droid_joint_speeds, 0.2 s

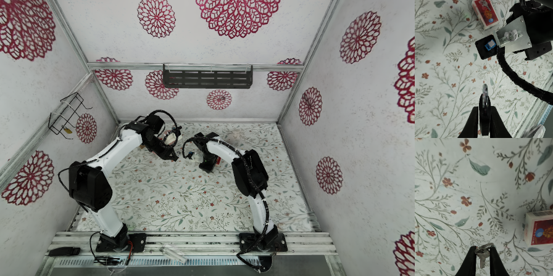R joints 35 122 98 -69 -1 -30, 330 -72 65, -1 -1 -100, 91 -42 0, 15. L joints -20 103 92 -66 28 20, 330 99 188, 5 -51 -86, -70 -63 33, 12. Camera -135 -57 878, 65 -1 -76, 0 -100 1

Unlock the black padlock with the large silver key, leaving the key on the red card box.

[-0.01, 0.02, 0.02, -0.02, -0.01, -0.01, 1.00, 0.00, 0.00, 0.00, 0.00, 0.00, 0.00, 1.00]
